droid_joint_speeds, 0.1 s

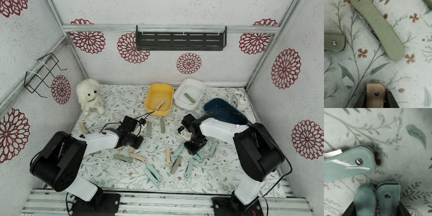R joints 32 104 62 -53 -1 -9, 252 -142 13, -1 -1 -100, 66 -75 0, 46. L joints -25 92 40 -11 2 7, 304 153 14, 41 -25 -88, -53 -85 0, 23. Camera -102 6 792, 63 3 -77, 3 -100 -1

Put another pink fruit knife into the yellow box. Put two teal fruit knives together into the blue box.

[-0.21, -0.11, 0.33, -0.39, 0.08, -0.02, 0.57, 0.07, -0.20, 0.37, -0.64, 0.12, 0.01, 0.80]
